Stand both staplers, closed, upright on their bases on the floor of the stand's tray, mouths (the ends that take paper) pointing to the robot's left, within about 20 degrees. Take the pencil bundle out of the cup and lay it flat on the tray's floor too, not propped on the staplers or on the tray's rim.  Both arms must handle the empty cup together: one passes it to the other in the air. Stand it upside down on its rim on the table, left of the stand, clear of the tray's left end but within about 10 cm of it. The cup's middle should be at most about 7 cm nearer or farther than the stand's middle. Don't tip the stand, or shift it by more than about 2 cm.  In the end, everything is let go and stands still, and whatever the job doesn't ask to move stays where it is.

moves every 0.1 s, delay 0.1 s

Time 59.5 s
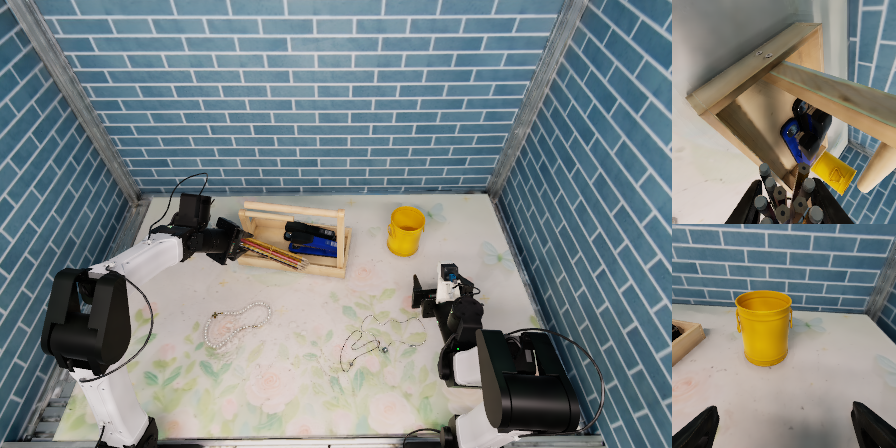C550 R556697374494519598600493507093 L441698400548571551536431563033

hold
L501509506493491498490
L502519512487482496490
L505527518486481498490
L506534517487484501490
L505531515494490506490
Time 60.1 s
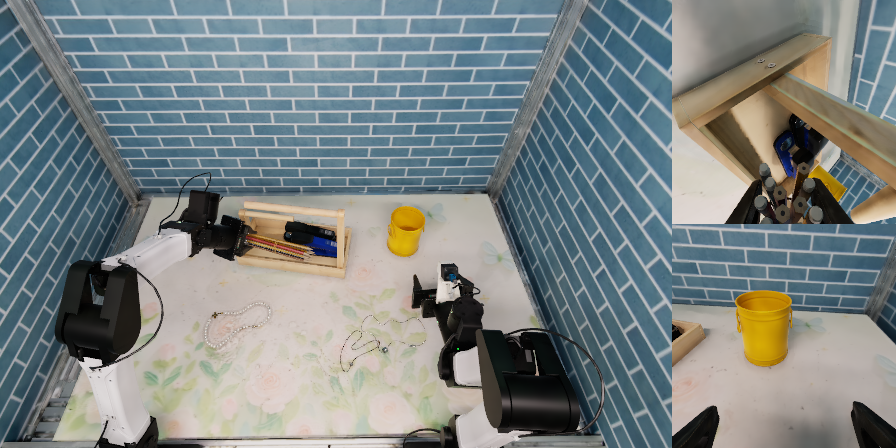C550 R556697374494519598600493507093 L443702406544574552526435571033

L503524515499496509490
L500523506500499508490
L498523502499500506490
L496515499500500504490
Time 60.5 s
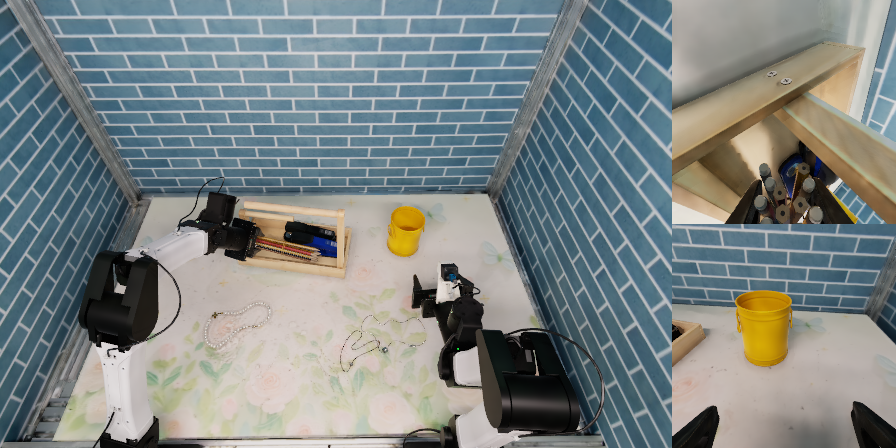C550 R556697374494519598600493507093 L446710409538577551526439575033

L497509500500500503490
L498505499
L498506498
L498506497
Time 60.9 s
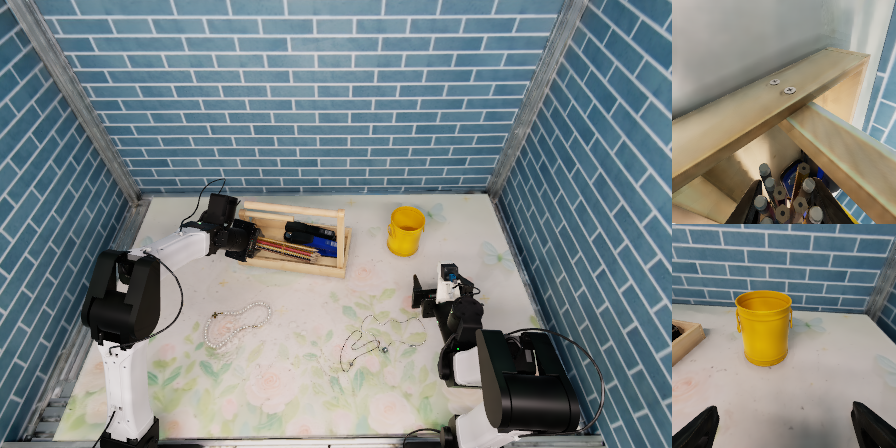C550 R556697374494519598600493507093 L445712410537578551526439575033

L499506497
L499506497
L498506497
L499506497
L499506497
L499505497
L499505497
